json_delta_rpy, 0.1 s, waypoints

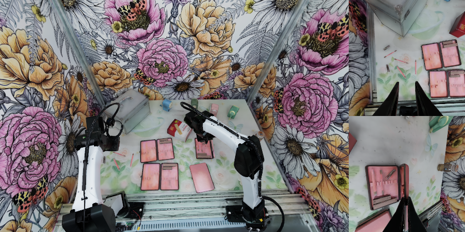R 358 -140 128, 28 -47 -84, 2 -87 50, 7. L 250 361 205, 47 1 -88, 0 -100 -1, 30. Camera -130 66 885, 64 0 -76, 3 -100 2

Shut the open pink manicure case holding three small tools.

{"right": {"position": {"x": 6.3, "y": -9.8, "z": -14.0}, "rotation": {"roll": -6.0, "pitch": -2.4, "yaw": -0.8}, "grip": 0.38}, "left": {"position": {"x": -0.5, "y": -0.2, "z": -0.6}, "rotation": {"roll": 0.0, "pitch": -0.1, "yaw": 0.1}, "grip": 0.32}}
